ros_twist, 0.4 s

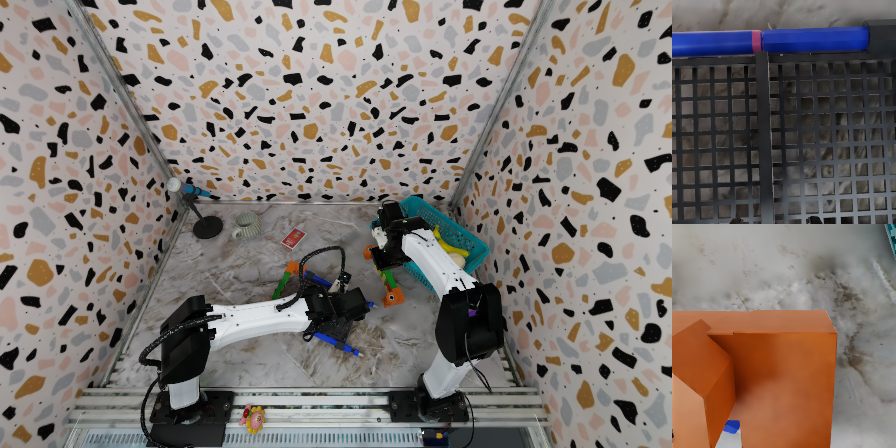R 354 -214 144, 23 6 -97, 29 -96 1, 16. L 224 -42 112, 51 -1 -86, -38 -90 -21, 28. Camera -114 -55 889, 64 -1 -76, 0 -100 1

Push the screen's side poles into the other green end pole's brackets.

right_twist: {linear: {x: -0.002, y: -0.002, z: -0.001}, angular: {x: 0.01, y: 0.01, z: -0.01}}
right_gripper: {position: 0.001}
left_twist: {linear: {x: 0.003, y: 0.001, z: 0.001}, angular: {x: -0.01, y: 0.00, z: 0.01}}
left_gripper: {position: 0.029}
